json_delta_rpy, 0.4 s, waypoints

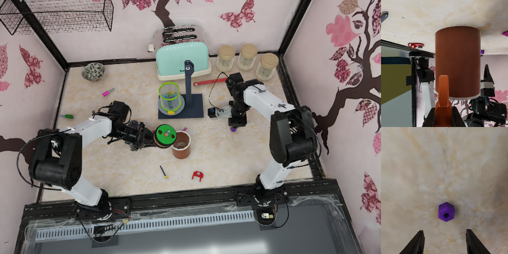R 302 -239 77, 4 3 -100, 99 -12 3, 48. L 219 81 112, -22 -88 -42, 97 -24 0, 14. Camera -133 -28 915, 45 -3 -89, -8 -100 -1

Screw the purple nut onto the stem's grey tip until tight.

{"right": {"position": {"x": -0.1, "y": -9.0, "z": -7.3}, "rotation": {"roll": -1.5, "pitch": 1.5, "yaw": -1.9}, "grip": 0.49}, "left": {"position": {"x": 0.4, "y": 0.4, "z": 0.3}, "rotation": {"roll": 0.0, "pitch": 0.1, "yaw": -0.2}, "grip": 0.00}}
